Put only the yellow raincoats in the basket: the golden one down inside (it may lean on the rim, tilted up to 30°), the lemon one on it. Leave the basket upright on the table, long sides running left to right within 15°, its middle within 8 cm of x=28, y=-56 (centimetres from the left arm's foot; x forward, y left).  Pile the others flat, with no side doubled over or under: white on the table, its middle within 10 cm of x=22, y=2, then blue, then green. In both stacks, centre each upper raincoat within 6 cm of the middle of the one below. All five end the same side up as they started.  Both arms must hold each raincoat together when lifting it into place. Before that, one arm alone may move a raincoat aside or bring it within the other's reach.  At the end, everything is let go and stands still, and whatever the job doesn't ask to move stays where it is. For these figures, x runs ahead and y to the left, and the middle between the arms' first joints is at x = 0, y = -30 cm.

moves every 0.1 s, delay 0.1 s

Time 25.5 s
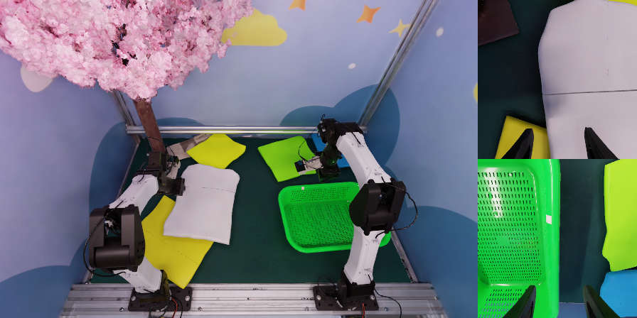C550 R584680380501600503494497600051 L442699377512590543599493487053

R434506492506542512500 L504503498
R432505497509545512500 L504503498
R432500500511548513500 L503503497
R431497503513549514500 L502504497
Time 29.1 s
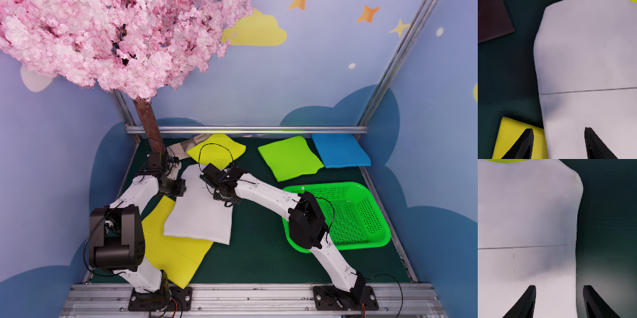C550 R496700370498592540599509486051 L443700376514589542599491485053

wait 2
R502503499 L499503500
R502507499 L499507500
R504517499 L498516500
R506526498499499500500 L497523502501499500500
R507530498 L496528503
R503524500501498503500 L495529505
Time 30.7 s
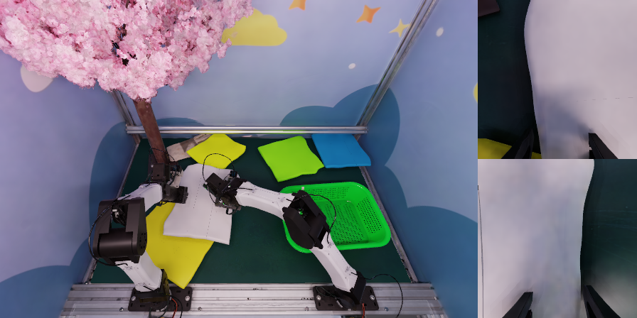C550 R496713370496591542598511487051 L443713377515588545598491485053

R508513493496498498500 L496512496497498500500
R509513493496499497500 L496512495497498500500
R509513493496499497460 L496512495496498501460
R509513493496499497460 L495512494496498501460
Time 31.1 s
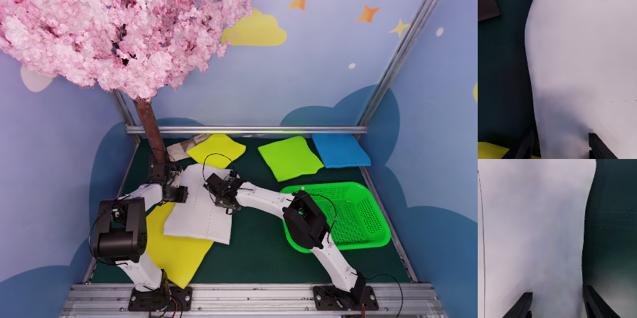C550 R496713370495590543598512487051 L443713377515588546598491485053

R511513492495499495466 L494512494496498501467
R506513492495499497486 L495511493495499501486
R505513493496500498491 L497511492495500501492
R504513493496500499491 L497511492495500502492
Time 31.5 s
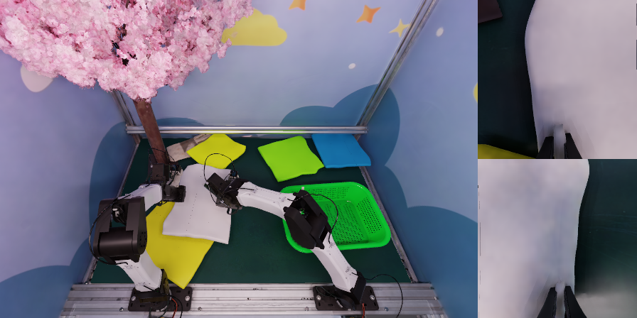C550 R497713371495590544599511488009 L443713378516587546598490486010

R504512493496501499491 L497510493496500502492
R504512494496501498491 L497510493496500502492
R504512494496501498491 L497510493496500502492
R504512493496501498491 L497510493496500502492
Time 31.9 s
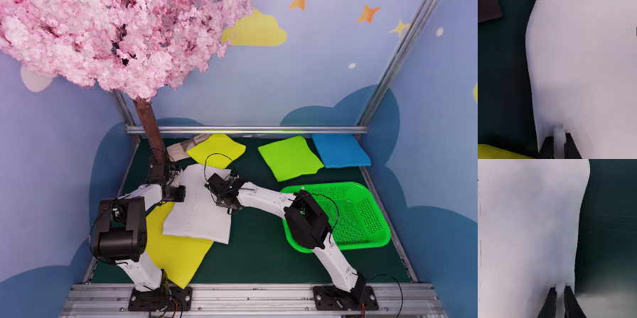C550 R497713371495590544599511489009 L443713378516587547599489487010

R504512493496501498491 L497510493496501502492
R504512494496501498491 L497510493496501502492
R504512493496501498491 L497510493496501502492
R504512493496501498491 L497510493496501502492
R504512494496501498491 L497510493496501502492
R504512494496501498491 L497510493496501502492
R504512493496501498491 L497510493496501502492
R504512494496501498491 L497510493496501502492
R504512494496501498491 L497510493496501502492
R504512494496501498491 L497510493496501502492
R503510493496501499491 L498508493496501502492
R503508494496502499491 L498506493496501502492
R502502494497502500491 L500500492497501501492
R500496494498502501491 L502494492498501499492
R497489494499502503491 L505487492498501498492
R494482495500502504491 L507480492499501496492
R492475495500502506491 L510473491499501494492
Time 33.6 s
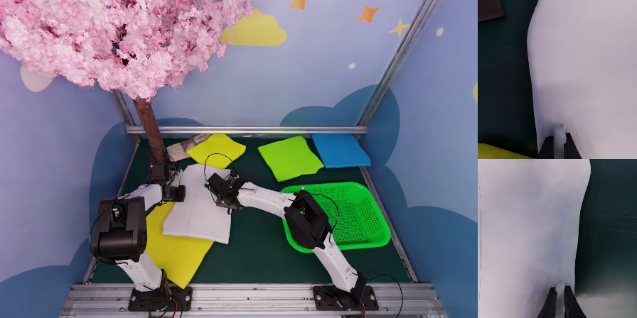C550 R497713371495590544599511489009 L443713378516587547599489488009

R490469497501502508491 L513467491499502492492
R488462499502503509491 L515462493499502492492
R485456501503503511491 L518459495500503491492
R484450503504503511491 L518457497501503491492
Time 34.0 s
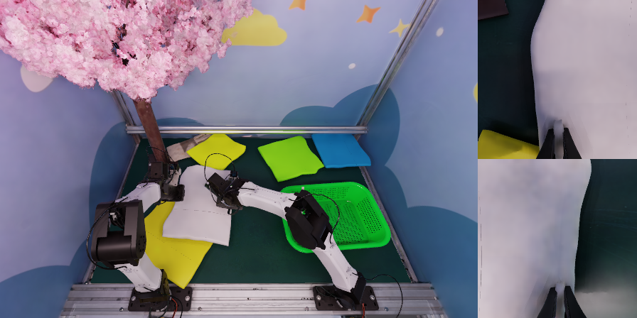C550 R497713369494591540599511490009 L443710376517588544599486490009

R484444506505503512491 L518455499503503491492
R483442508507503512491 L516457501504503492492
R483442510508503513491 L514460503505504493492
R483446511509503512491 L513465504505504494492
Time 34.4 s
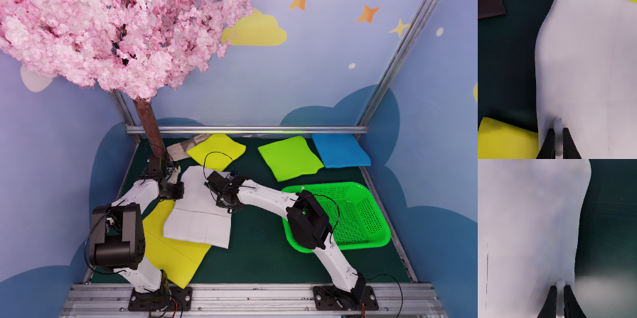C550 R497711367494593536599511488009 L444705375520589541598482491009

R484449512510503512491 L512469504506504495492
R484449512511502512491 L512471504506504495492
R484451513511502512491 L511472505507504495492
R485451513511502511491 L511472505507504495492
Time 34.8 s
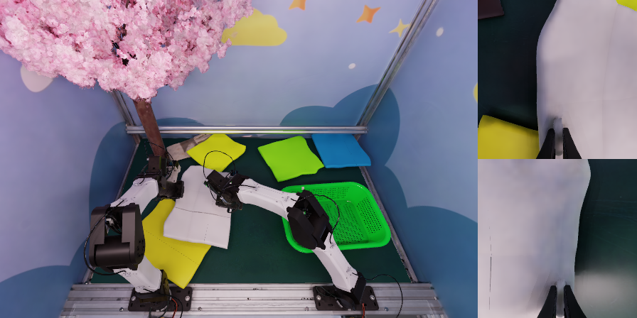C550 R497709367494593535599511487009 L445703374521589540598481492009

R485451513511502511491 L511472505507504495492
R485453513510502511491 L510475504506503496492
R488461512509502509491 L506483504504502498492
R494477509506502505491 L502492504
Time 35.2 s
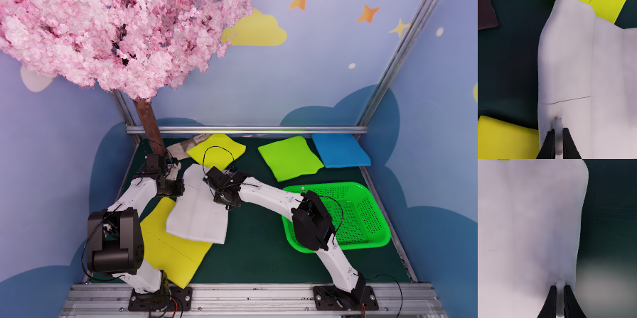C550 R493701368487591540597519488009 L447698375526586543597477489009

R501495505503501500491 L500498503
R504505505501501498491 L499500502
R505506504501501497491 L499501502
R505507504501501497491 L498501502
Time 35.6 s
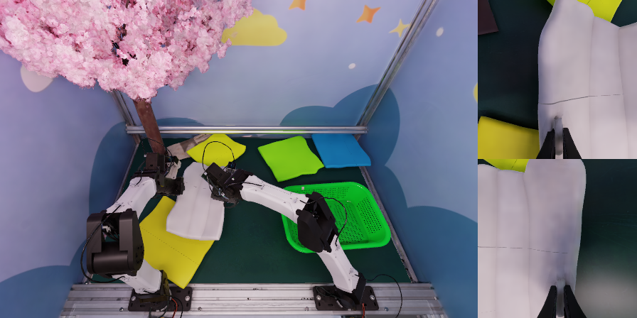C550 R491696368483589543596524489009 L448696375527586544596476488009

R504506504 L498501502
R504506503 L498501501
R503506502 L498502500
R503507502 L499502499
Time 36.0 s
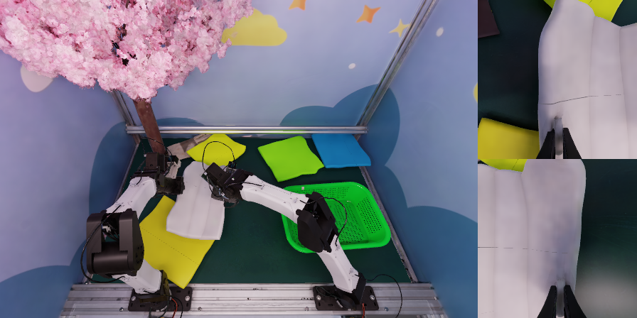C550 R491696369484588544596524488009 L448696376527585545596476488009

R502507502 L499502499
R502507501 L499502499
R502506501 L500502499
R502506501 L500502499
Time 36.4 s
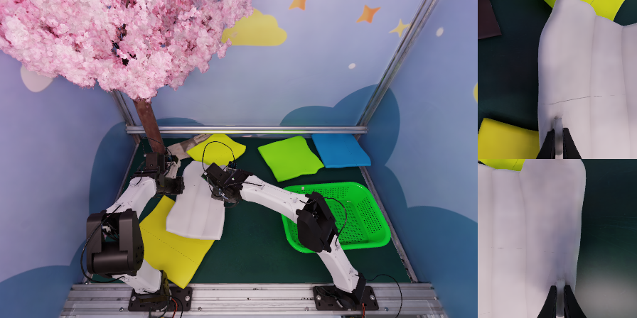C550 R492696369484588544597523488009 L447696376526586545597477488009

R502504501
R501503501
R501502500
hold
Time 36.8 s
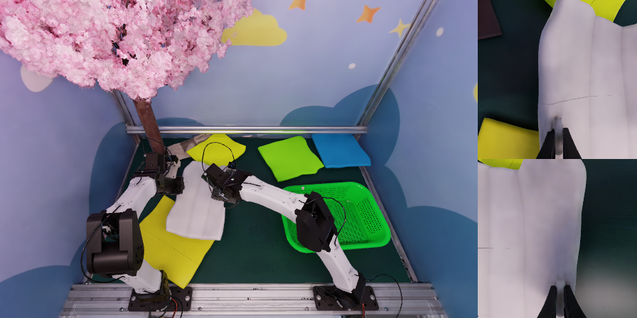C550 R492697369485589544597522488009 L447696376526586545597477488009

hold
R501495501 L501496500
R502490502 L502491501
R509479512500497500491 L510480506500497500492
R515468521500495501491 L517472511500495500492
R526465537500490502491 L530472521499490500492
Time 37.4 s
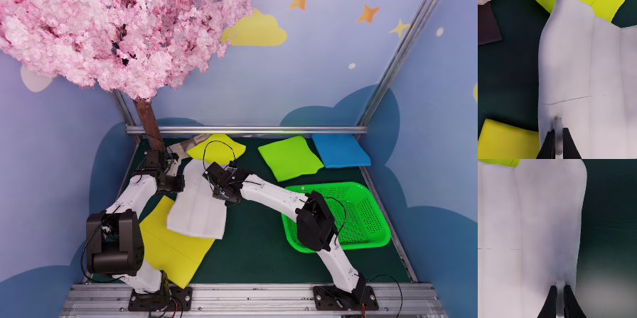C550 R494696371486589544597521489009 L449692378525585546597478488009

R535466547499486504491 L537478526498485499492
R541474555499481506491 L542493530495481499492
R541476558499478508491 L542505530493478499492
R534482556501477509491 L537516528493477499492
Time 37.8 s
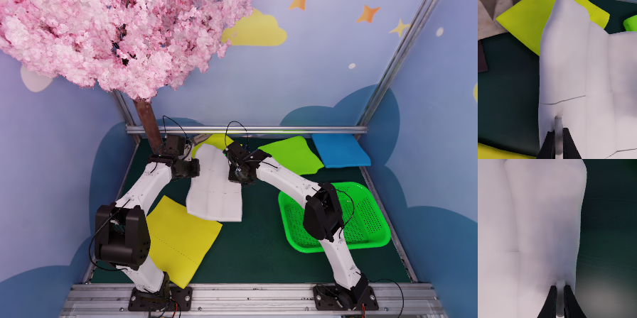C550 R509692388484590540598520496009 L464682389521583552597478495009

R526490554502477508491 L531522525493477500492
R516510541502480504491 L520533516493481501492
R509523532502482501491 L513541511494485502492
R502527519503486499491 L502547502494489504492
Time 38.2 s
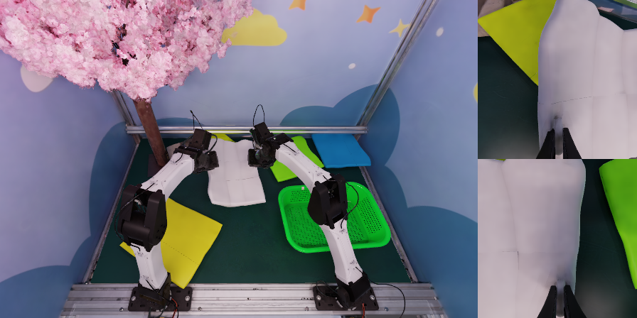C550 R524694405477591535597520511009 L476688399512584553597478513009

R495524516505489499491 L497546501496492505492
R492519512507492499491 L491543499497494507492
R493521509506495498491 L489542498498496508492
R494521507505496498491 L491537498498498507492
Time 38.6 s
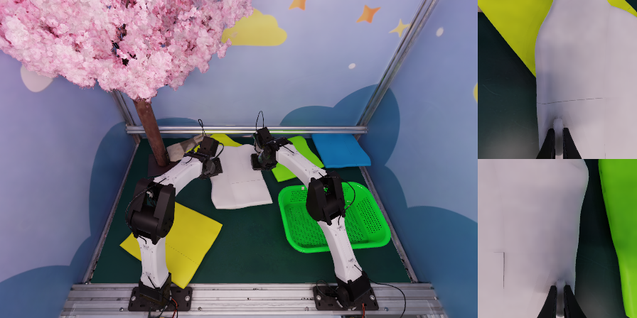C550 R528704408480592534597514519009 L476700399504587549597484520009

R492518506505497499491 L492533498499499507492
R490512505504497500491 L494525498499499506492
R490508504503498501491 L493521497499499506492
R489503502503498502519 L493517496498499505520
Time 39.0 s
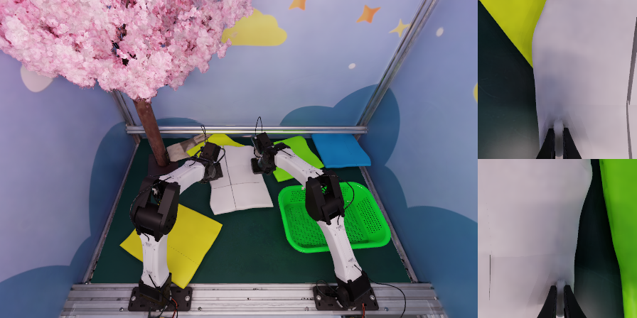C550 R529710409483592536597509521009 L475707400501587549597488521009

R489501501502499502519 L493517495497499504520
R488500499501498503516 L493517495497499504516
R486500494498497504500 L494515496498499503500
R484501492497496505500 L495513497
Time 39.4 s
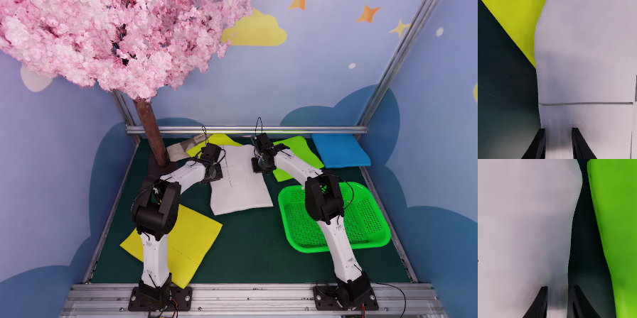C550 R530710412487590541598505519027 L475708399499587549597490521028

R484502491497496505500 L495512498
R486502492497497505500 L496509500
R490502494497498504500 L498505502
R492502495498498502500 L499500503
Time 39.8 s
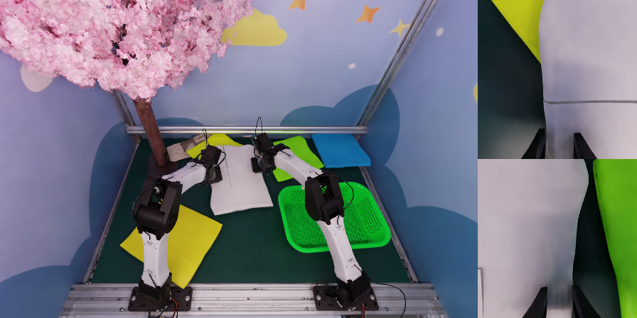C550 R529710412484590540598508520027 L474711398497589546597492521028

R495501496 L499498502
R497501497 L499499502
R499501498
R501501499
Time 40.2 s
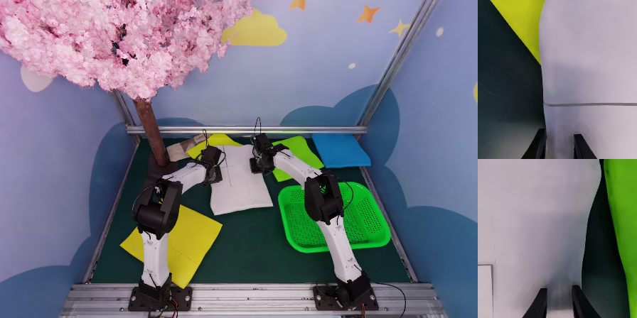C550 R527710411482590539597510522027 L474711398496588547597492521028

R502501500
R502501499
hold
hold
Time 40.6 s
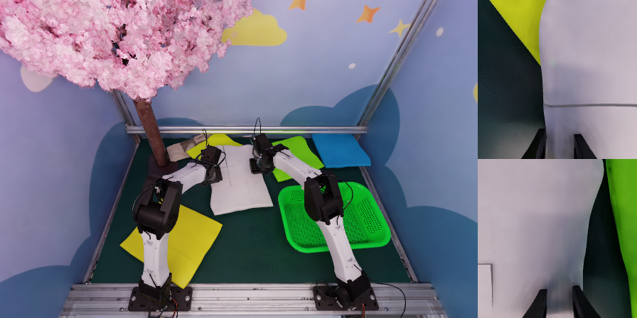C550 R527711411482591538597510522027 L474711399496588548597492521028

hold
R501495501500500500524 L501495499500500499525
R501491501501500500524 L501491499500500499525
R501478501501500501513 L501479499500500499513
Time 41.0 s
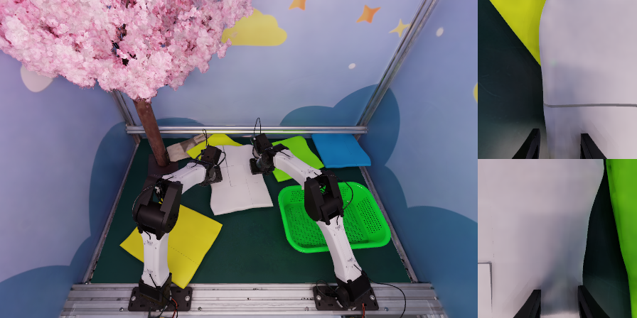C550 R527711410482591538597510522044 L474711398496588548597492521046

R500465503503500501500 L501466500
R497453499504501502500 L497453498500501499500
R494448494504502503500 L494443497502503499500
R486454475501505503500 L481449483501508499500
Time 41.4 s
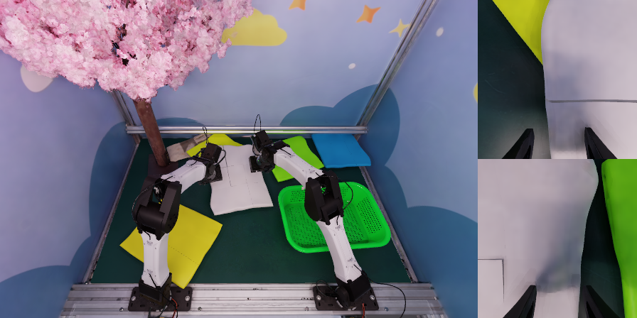C550 R527707410482591537597510522050 L473707398496589545598494521052

R478454461501509503500 L466459472499512498500
R468460445500512504500 L449476458496516498500
R464472433498515504500 L441492448494520499500
R464484430497518504500 L442501444493525499500
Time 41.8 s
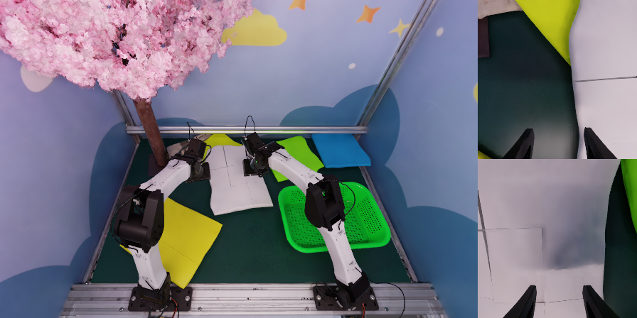C550 R518700397483592535598512517050 L461697390499590545599494513052

R467490431496521504500 L446501445494528499500
R469491433496523504500 L449498447496530498500
R470488435497524504500 L450496447497531497500
R470485435497524504500 L450497445496532497500
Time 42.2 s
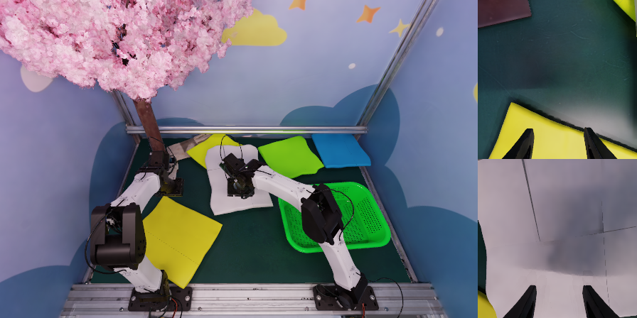C550 R505702375487594530599512505050 L440700374505593536600496498052

R471485434497524504500 L451499444496533497500
R471485433496524504500 L458502447496532497500
R470484435496524505500 L465503449496531496500
R467488437496524504500 L480502461497526495500
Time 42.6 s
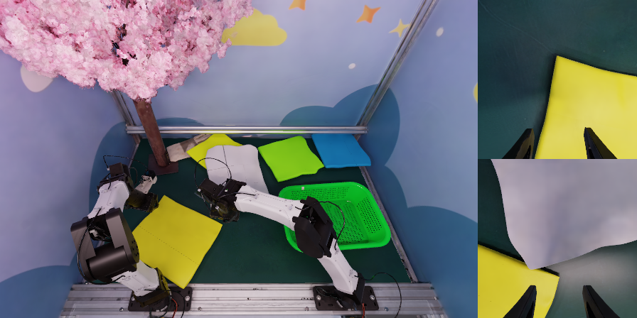C550 R491702347490596525598514486050 L416702357512595528596496474052

R469499436495524502500 L490502472498521495500
R475510441494522499500 L501498486500515495500
R481513445494521498500 L506493496502510495500
R490508463496518498500 L507492500502505495500
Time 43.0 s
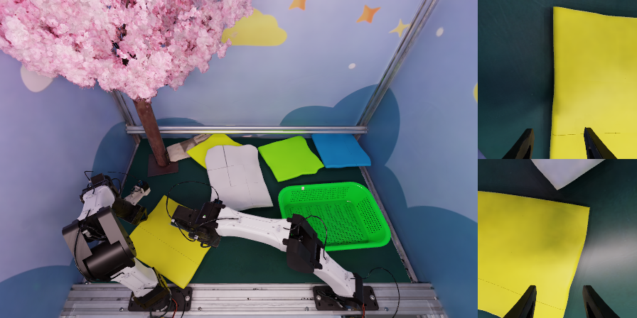C550 R476702325488597522593518469050 L410704348517596521590494457052

R495502477497515499500 L507492501502503495500
R503498491499511498500 L506492502502501495500
R506497499499507498500 L506492502502500495500
R507498502500504498500 L505493502502500495500
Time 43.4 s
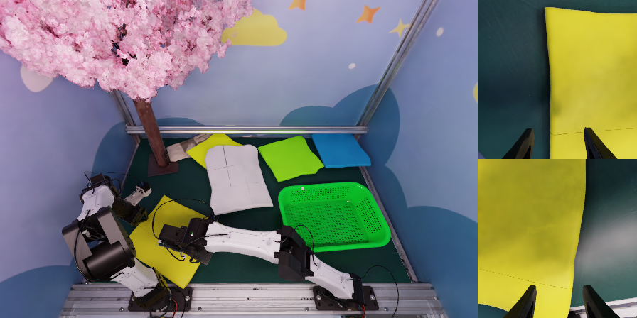C550 R472703315490598520589517459050 L410704348519596521588493454052

R507499503500503498500 L503495501501500496500
R506499503 L502497500
R506499503
R505498503
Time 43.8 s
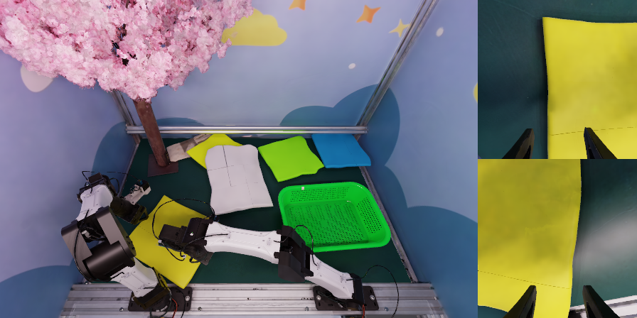C550 R472703315491598520589517457050 L411702348522595523588490454052

R504498503
R503498503
R501498503
R500498502
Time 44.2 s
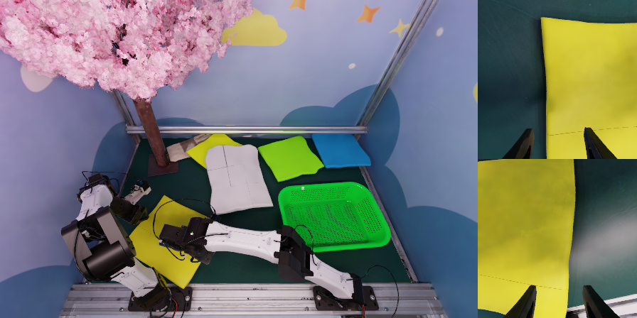C550 R474703315493598519588515456050 L412702348523595523588490454052

R500498501
R499498501
R499498501
R499498501
R499498501
R499498501
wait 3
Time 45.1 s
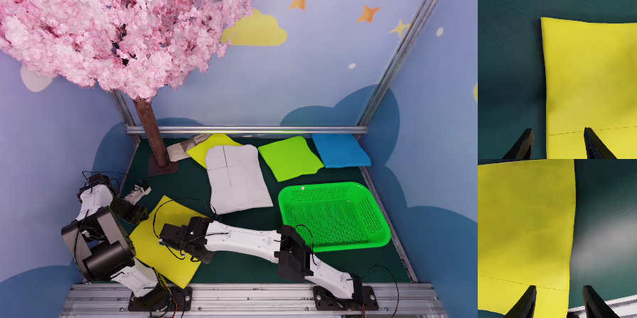C550 R474703316493598520588515456050 L412702348523595522588490454052

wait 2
R500503500 L499504500
R501507499 L498507500
R501516499499500498500 L497516501
R502525499 L497525501
R501530498499500497500 L498531500
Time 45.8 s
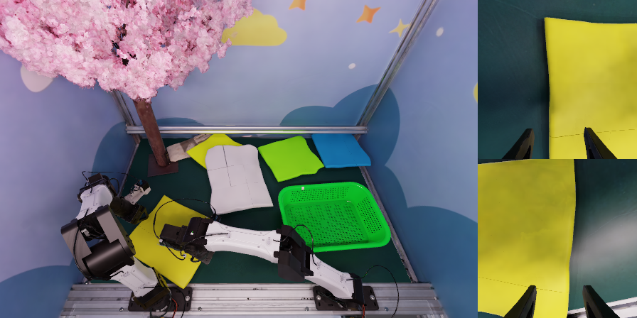C550 R474704316493598520588515456050 L411704349522595523588490454052

R503538498498500496500 L499534499
R501535498 L499529500
R501534498 L499524500
R501531498 L499520500
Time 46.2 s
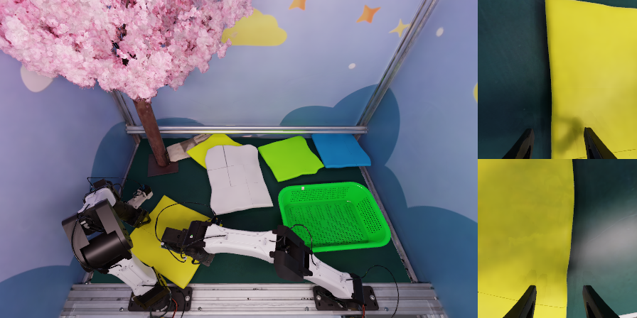C550 R474711316495598520589513456050 L410713349523595522588489454052

R500528499 L500517499
R500524499 L501515498
R501521498 L502512496
R503518498 L502512495
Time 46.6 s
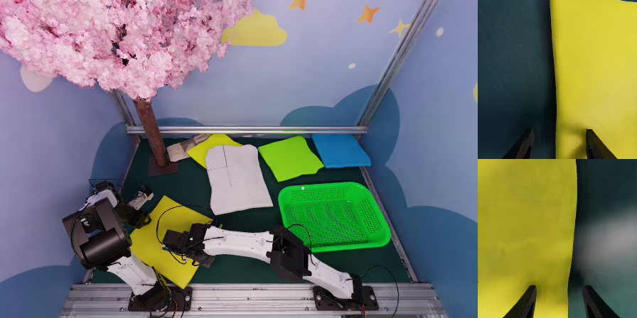C550 R473715316494598520588514456050 L410716350523594524588490454052

R504517498 L502512495
R504515498 L502511494
R504515498 L502511494
R504515498499500498460 L502510494498500501460
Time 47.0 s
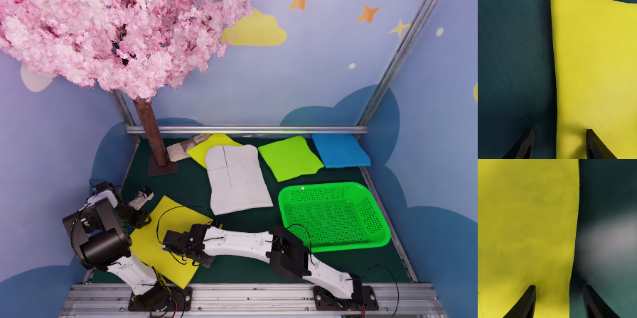C550 R473715316494598520588514456050 L410716350523594525588491454052

R505514498499500498460 L502509494498501501460
R510514495497500495467 L498509495498501503466
R507513495497500496487 L499510492495501503487
R505513496498500496491 L500510491495501502492
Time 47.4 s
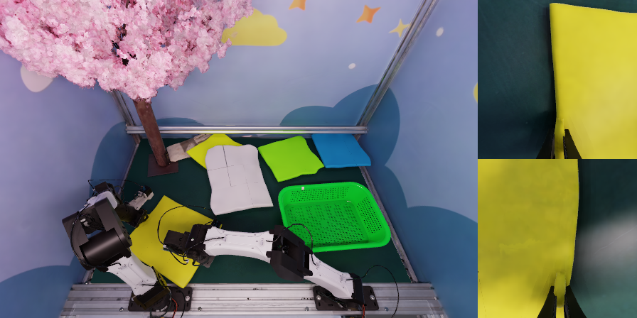C550 R473716316493598521588516455009 L410716351524593528588491454009

R505513496498500496491 L500510491495501502492
R505513496498500496491 L500510491495501502492
R505512496498500496491 L500510491495501502492
R505512496498500496491 L500510491495501502492
R505512496498499496491 L500510491495501502492
R505512496498499496491 L500510491495501502492
R505512496498500496491 L500510491495501502492
R505512496498500496491 L500510491495501502492
R505512496498500496492 L500510491495501502492
R505512496498499496492 L501510491495501502492
R505512496498499496491 L501510491495501502492
R505512496498500496492 L501510491495501502492
R505512496498500496492 L500510491495501502492
R505512496498500496492 L500510491495501502492
R505512496498499496492 L500510491495501502492
R504509496498499497492 L501507490495501502492
R503506497498500497491 L502504490495501501492
R501498498499500498492 L504496489496501499492
R499489499500500499492 L506487488496501498492
R495477501501500502492 L510476486496501496492
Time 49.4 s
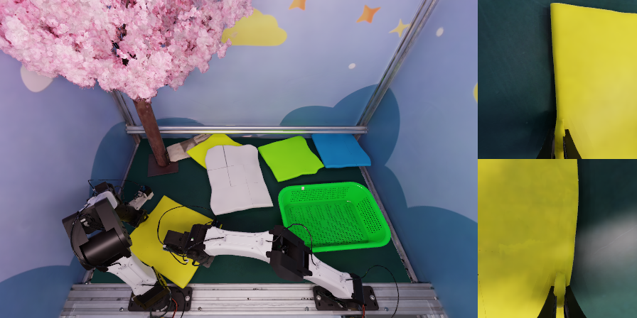C550 R473716316493598521588516455009 L410716351524593528588491454009

R491466503502500504492 L513466483496501494492
R487453506505500509492 L518454482495501493492
R481441509507500513492 L522448482495502491492
R484427512509500517492 L528441482494501490492
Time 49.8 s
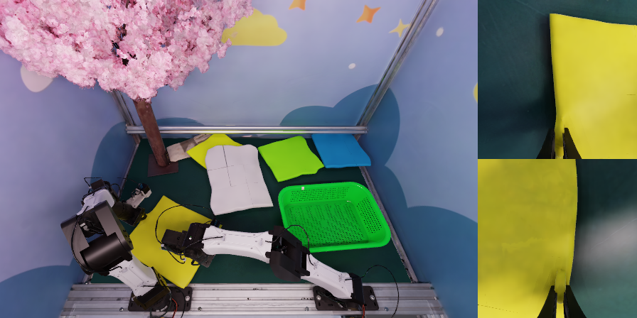C550 R473714316495598519588513455009 L411709350525593527589489455009

R486410514511499521492 L532436481494501490492
R504400517511497519492 L544433483495500492492
R523394520510496516492 L553433487496498494492
R548400524507494508492 L566437492498496496492
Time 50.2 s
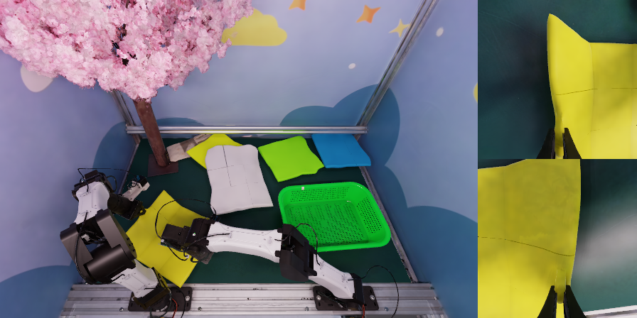C550 R473702317486597522587522456009 L417693348531592524588482457009

R564411526504492502492 L571441495499492497492
R576425525502490497492 L574449495499490498492
R583434523501489494492 L573455496498487499492
R587443525502488495492 L571464498498485500492
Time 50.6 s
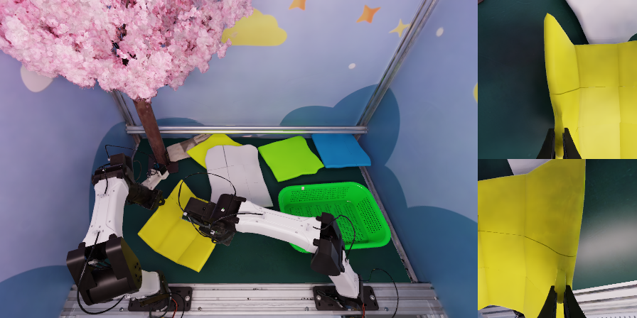C550 R487685324485597521588523459009 L437679349532591525588481457009

R588449527504487498492 L568471501498484500492
R589456531506486501492 L567478505500483500492
R587459534509486503492 L566481508501482501492
R584461537511486504492 L566485509501482501492
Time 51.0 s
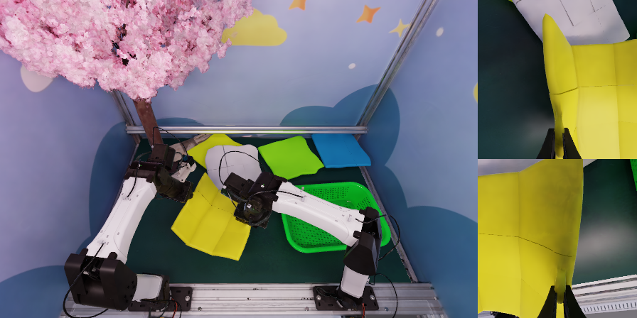C550 R518676332491599513593513467009 L466671352531591528591480464009

R581463539513485504492 L566488511500482500492
R580465537514484505492 L567489509500482499492
R579467535514483504492 L568488506501483498492
R580469530514482504492 L572488500501484496492
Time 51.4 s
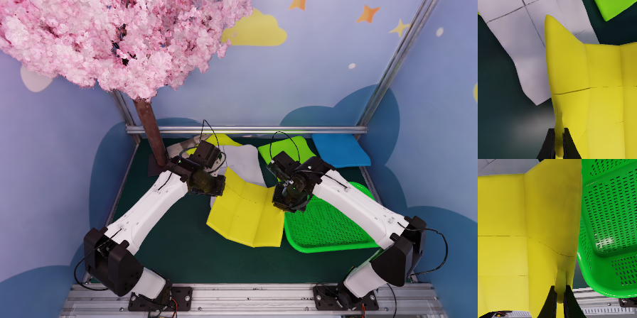C550 R547673342489599511595514473009 L491669357527590533595481475009

R579470527515481503492 L574488496501484494492
R579473523515480502492 L576489491500484491492
R579473520515478501492 L578490489500485490492
R579474520516477501492 L580489488500485488492
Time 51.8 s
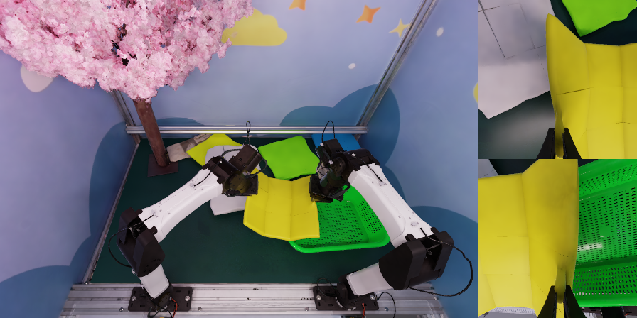C550 R575672349485598509597517481009 L517669358527589537596476487009

R579474521516477500492 L582488488500485488492
R576475523517477499491 L580489488501485488492
R573476524518477499492 L577490488502486489492
R563483517521479499492 L564498485505488493492
